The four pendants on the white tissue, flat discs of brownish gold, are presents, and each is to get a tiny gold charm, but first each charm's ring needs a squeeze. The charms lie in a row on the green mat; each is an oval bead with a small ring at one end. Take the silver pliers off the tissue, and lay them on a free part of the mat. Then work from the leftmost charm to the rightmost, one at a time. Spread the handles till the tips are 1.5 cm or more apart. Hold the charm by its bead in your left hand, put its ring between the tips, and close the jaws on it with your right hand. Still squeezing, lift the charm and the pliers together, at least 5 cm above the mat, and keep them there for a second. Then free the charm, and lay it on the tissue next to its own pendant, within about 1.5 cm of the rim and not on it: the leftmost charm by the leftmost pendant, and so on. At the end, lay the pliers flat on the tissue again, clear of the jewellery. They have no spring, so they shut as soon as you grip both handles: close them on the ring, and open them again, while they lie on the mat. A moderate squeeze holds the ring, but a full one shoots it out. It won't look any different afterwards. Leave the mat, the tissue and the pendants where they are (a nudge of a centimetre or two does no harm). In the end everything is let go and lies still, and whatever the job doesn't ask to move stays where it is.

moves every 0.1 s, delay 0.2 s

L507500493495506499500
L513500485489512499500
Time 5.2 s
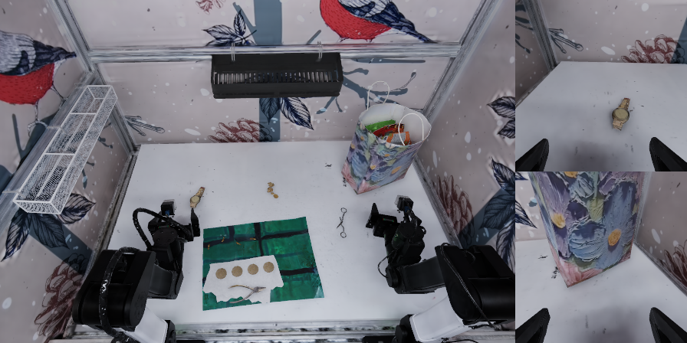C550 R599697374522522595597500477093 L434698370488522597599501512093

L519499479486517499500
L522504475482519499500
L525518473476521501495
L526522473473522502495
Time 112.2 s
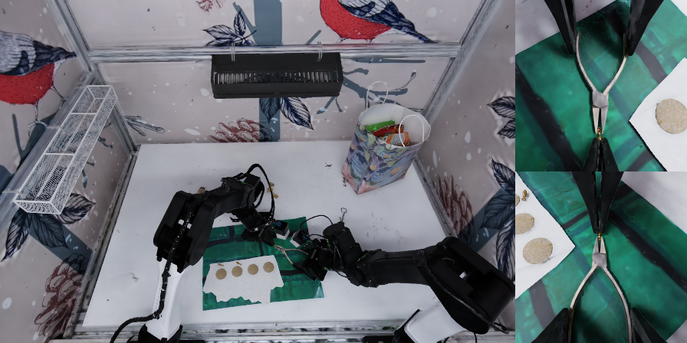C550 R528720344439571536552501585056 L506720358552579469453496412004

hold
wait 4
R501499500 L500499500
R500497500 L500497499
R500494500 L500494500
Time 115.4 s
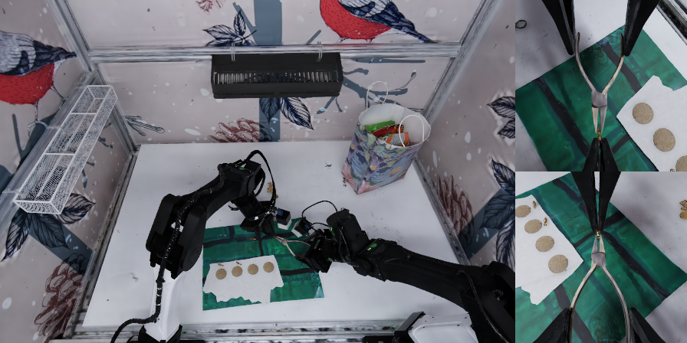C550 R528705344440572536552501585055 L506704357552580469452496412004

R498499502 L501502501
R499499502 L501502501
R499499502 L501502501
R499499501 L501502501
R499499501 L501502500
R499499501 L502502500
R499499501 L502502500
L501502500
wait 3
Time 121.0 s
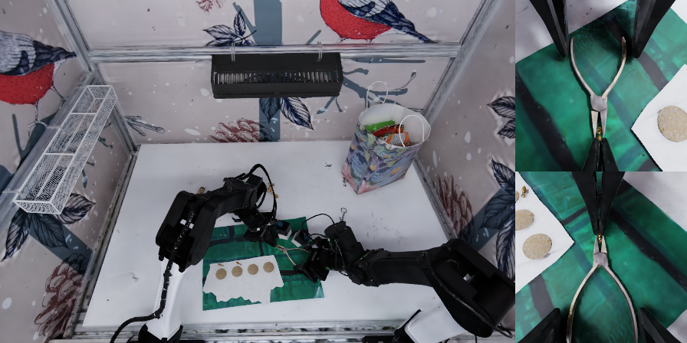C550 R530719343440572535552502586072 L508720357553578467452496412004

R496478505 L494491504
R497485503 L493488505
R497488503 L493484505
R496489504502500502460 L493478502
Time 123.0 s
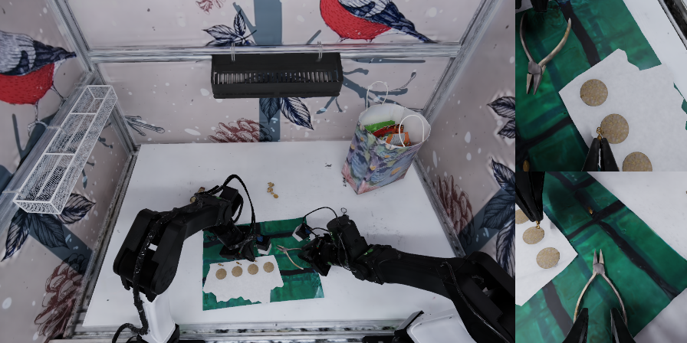C550 R529712344440571536552501585022 L491714343551582475464494407004

L499503503503496499500
L500499504503496498500
L500497504503497498500
L500496503503498499500
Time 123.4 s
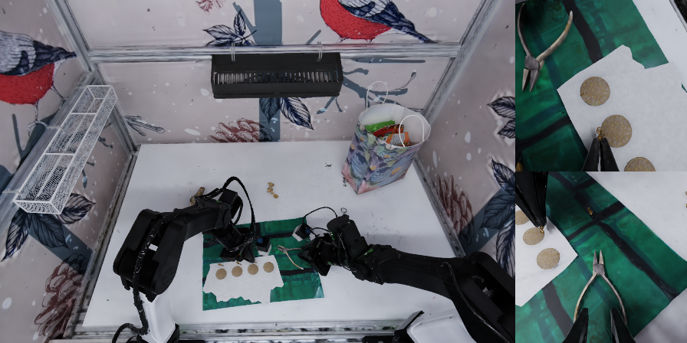C550 R529712344439571537552501585022 L491716343552582476466494406004

L500495503503499499500
L500495502503499499500
L499495502
L499496501
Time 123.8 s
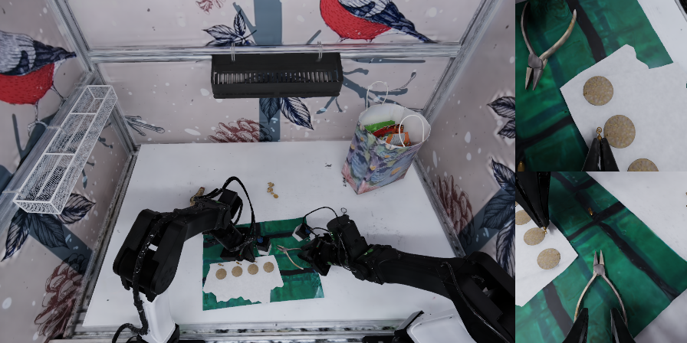C550 R529712344439571536552501585022 L491716343553582478467495406004

L500498501
hold
hold
hold
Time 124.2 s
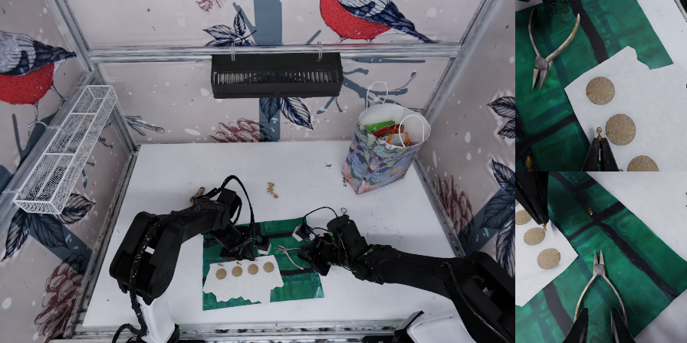C550 R529712344439571536552501585022 L491715344553582480468497405004

hold
R499503499500503499500 L498502500
R499505497500506499500 L497503501
R500511498500506499500 L495504502
R504516500500506499500 L495504502
R506515503500505498500 L496505501
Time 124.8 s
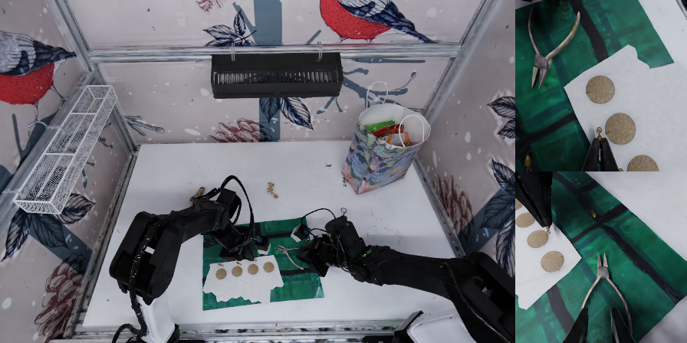C550 R527712343439570537553501585022 L490715344553582480469497405004

R505516503499504498500 L498506500
R505517503499503498500 L498508499
R505519501499502497500 L499509499
R506517500499502497500 L499508499
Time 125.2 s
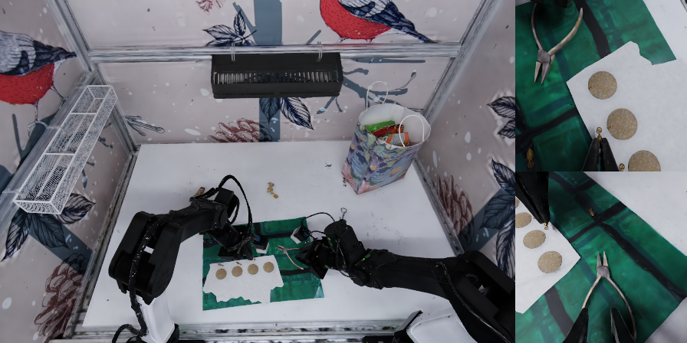C550 R527713343439569539555501584022 L489716344553582481469497405004

R505516501499502497500 L499508499
R505516501499502497500 L499509499
R506517501499502497500 L499510499
R506516500499502497500 L499510499
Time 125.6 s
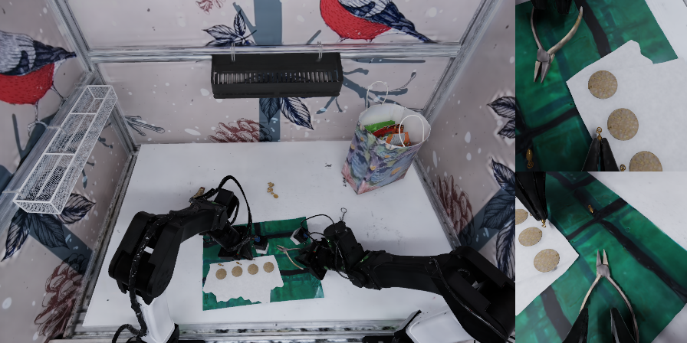C550 R527716344439569539555501584022 L489716344554582481469498405004

R506513500499502497500 L499510499
R506511500499502497500 L499510498
R506511500499502497500 L498509498
R507512499499502497500 L498509498
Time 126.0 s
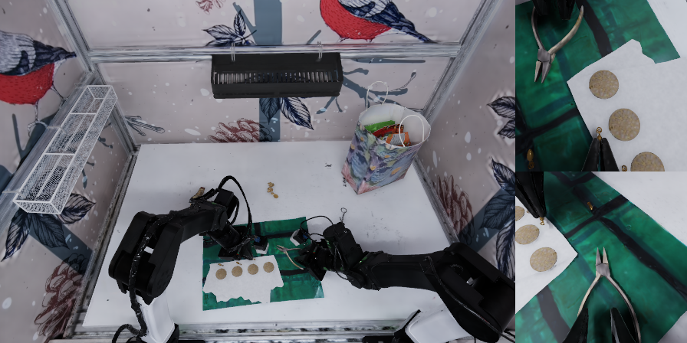C550 R527717344439569539555501584022 L489716345554582482469499405004

R507512499498502497500 L498509498
R506511499498502497500 L499508498
R504506500 L500504499
R502502500
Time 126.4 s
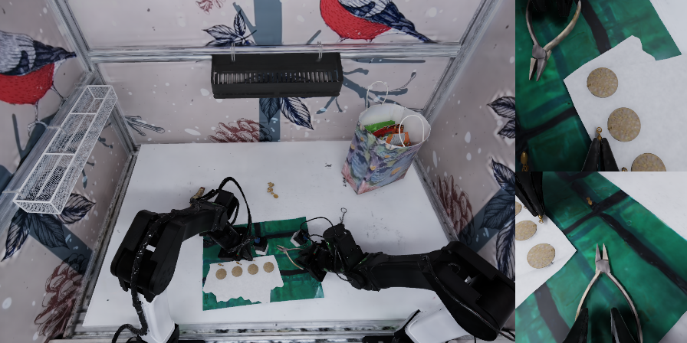C550 R528719343440570539555501583022 L489718344553582480469497405004

hold
hold
hold
hold
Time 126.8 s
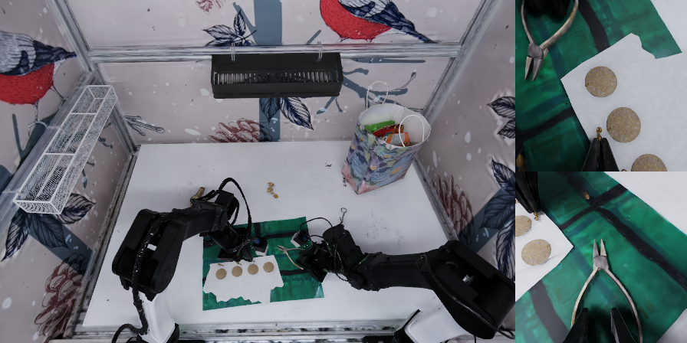C550 R528720343441571539556500583022 L489719344553582480468497405004

R500500500500500500523 L500500500499500500509
R500500500500500500523 L500500500499500500509
R500500500500500500533 L500500500499500500507
R500500499500500500521
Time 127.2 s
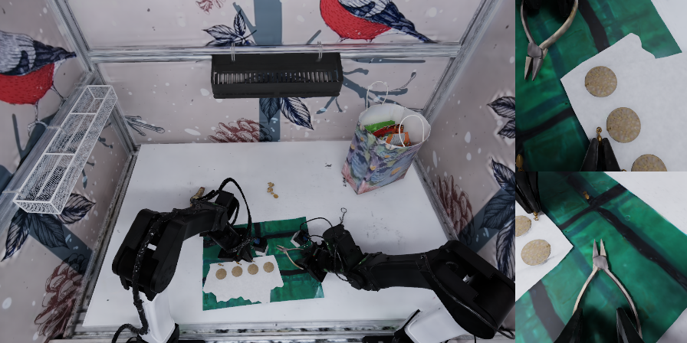C550 R529720343441571540556500583044 L489719344553582480468497405011

R500500500500500500511
hold
hold
hold
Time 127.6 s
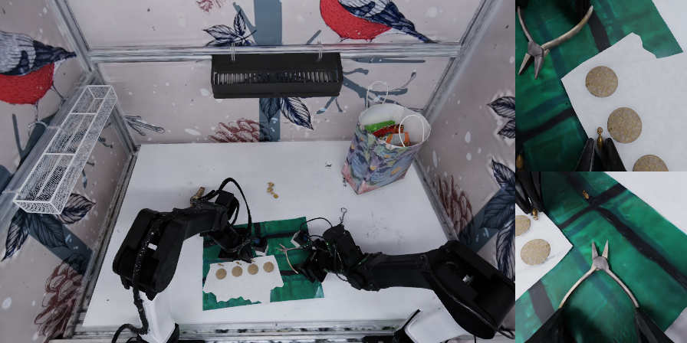C550 R529720343441571540556500583064 L489719344553582479468497405012

L500496499
L500493499
L500489500
L501485501
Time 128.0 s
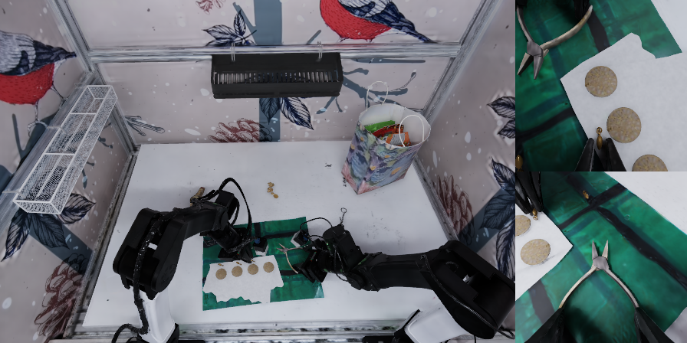C550 R529720343441571540556500583064 L489719344552582478468495405012

L501480503
L502477504503500498500
L503472508504492498500
L504467512505484498500
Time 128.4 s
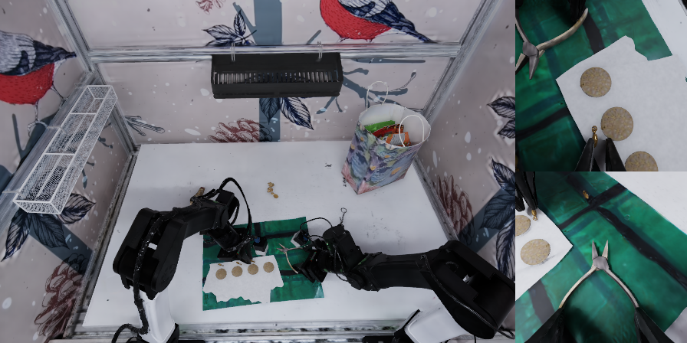C550 R529720343441571540556500583064 L488717343552582476468492406012

L504471516507485505500
L504480519507488513500
L503491522507492520500
L504495524508494523500
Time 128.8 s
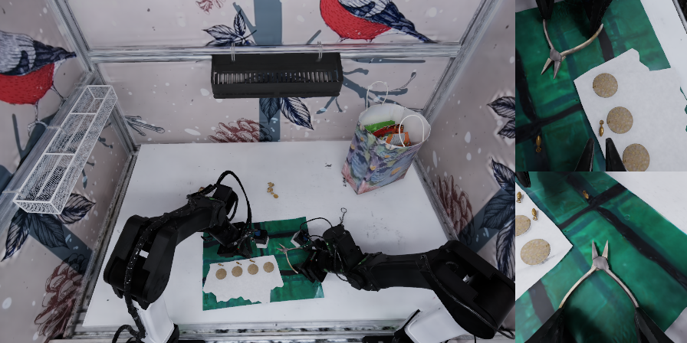C550 R529720343441571540556500583064 L488710346551585484479494402012

L501502524507494526500
L497505522506494527500
L496504523506494528500
L495502522506494527500
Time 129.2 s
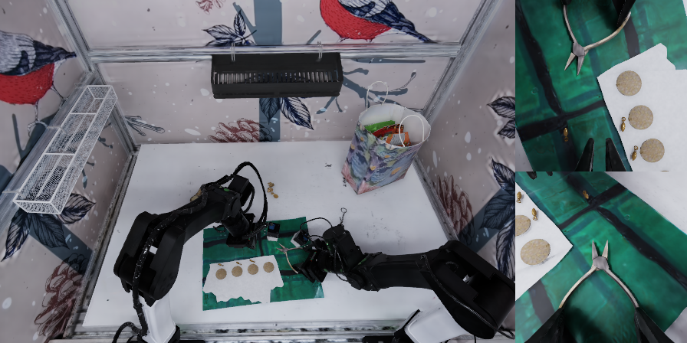C550 R529720343441571540556500583064 L492709353531595490481496402012

L494500516505495521500
L493501512504495515505
L493502509504496511505
L497502510504497509500
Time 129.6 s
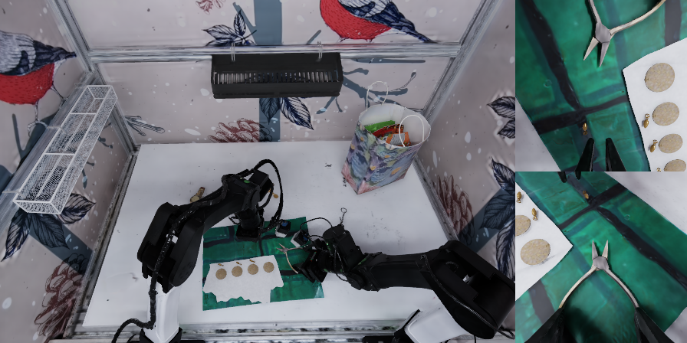C550 R529720343441571540556500583064 L492710358510599494485495401015

L501503511504497507500
L503502511504498506500
L503502511504498505500
L502500510504498505500
